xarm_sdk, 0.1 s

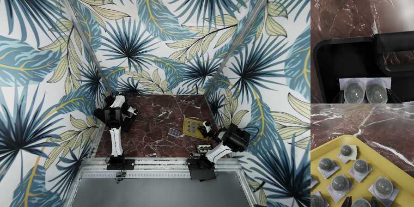R 292 -379 30, 73 52 -43, 57 -82 -4, 23. L 433 298 47, -9 -18 -98, -92 39 1, 49. Camera -103 63 900, 62 -2 -78, -1 -100 2
right.set_servo_cartesian([292.1, -379.4, 30.1, -175.0, -64.3, 30.0])
right.set_gripper_position(210)
left.set_servo_cartesian([433.2, 297.7, 46.7, 179.2, -11.9, -112.5])
left.set_gripper_position(453)

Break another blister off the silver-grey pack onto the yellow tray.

right.set_servo_cartesian([289.9, -379.9, 28.4, -177.5, -64.5, 32.3])
right.set_gripper_position(177)
left.set_servo_cartesian([436.1, 295.4, 32.1, 179.1, -11.9, -113.4])
left.set_gripper_position(426)
